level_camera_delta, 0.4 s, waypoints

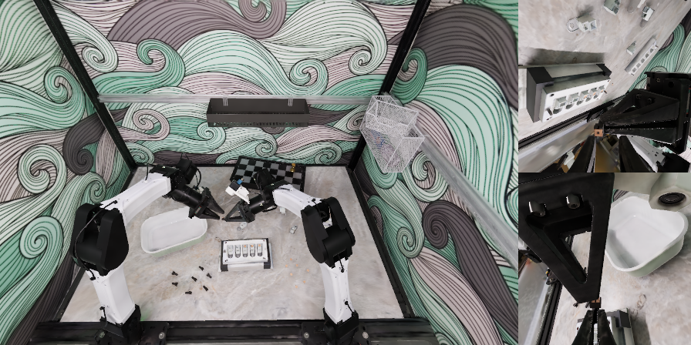R -101 699 448, -89 35 -28, -2 59 81, 4. L -134 680 452, 77 63 -14, 61 -65 45, 22. Camera 854, 1 72 69, 100 -1 0

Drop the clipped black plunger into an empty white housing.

R500500500500500500496 L503509497499500501501
